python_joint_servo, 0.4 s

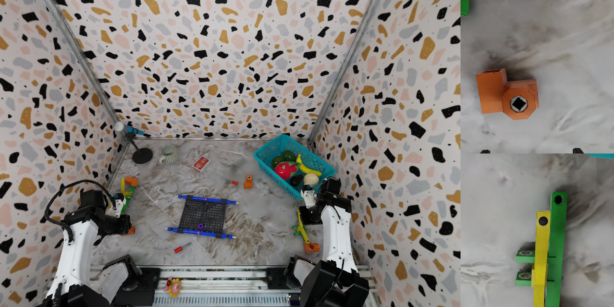R joints -24 64 49 -63 -6 -27, 194 -372 121, 23 2 -97, 6 -100 -1, 30. L joints 25 54 41 -64 6 20, 164 361 107, 26 -1 -97, 7 -100 3, 51. Camera -114 -55 889, 64 -1 -76, 0 -100 1
right.servo_j([-0.421, 1.118, 0.854, -1.104, -0.110, -0.470])
right.gripper.move(0.030)
left.servo_j([0.431, 0.945, 0.715, -1.112, 0.105, 0.346])
left.gripper.move(0.051)

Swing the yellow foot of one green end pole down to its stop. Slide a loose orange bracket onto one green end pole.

right.servo_j([-0.423, 1.105, 0.850, -1.110, -0.093, -0.425])
right.gripper.move(0.031)
left.servo_j([0.439, 0.945, 0.712, -1.093, 0.063, 0.278])
left.gripper.move(0.052)
